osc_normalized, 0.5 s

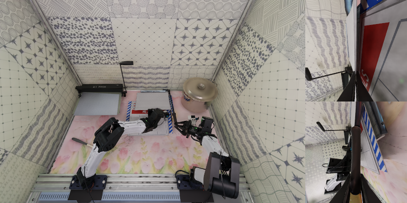R 291 -216 150, 49 82 -29, -25 -19 -95, 22. L 455 -63 88, 92 1 -40, -40 -3 -92, 3. Camera -121 -52 888, 64 -1 -77, 0 -100 1

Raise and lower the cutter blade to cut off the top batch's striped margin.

[-0.054, -0.001, -0.321, -0.083, -0.187, 0.012, 0.62, -0.003, -0.008, 0.009, 0.002, -0.006, -0.001, 0.99]
